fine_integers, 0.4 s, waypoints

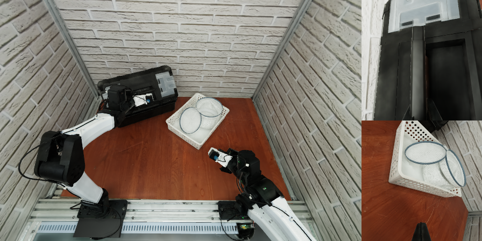R 217 -216 162, 83 31 -46, 56 -45 70, 0. L 496 195 247, 91 -25 -33, -37 -17 -91, 13. Camera -118 -12 816, 62 -2 -79, 0 -100 3
21715,-21648,16155,19967,14611,14416,0,49635,19485,24656,-15417,15337,-13453,1293

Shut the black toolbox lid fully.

21708,-21644,16149,19986,14606,14418,0,53730,21352,23573,-17747,16084,-13102,0
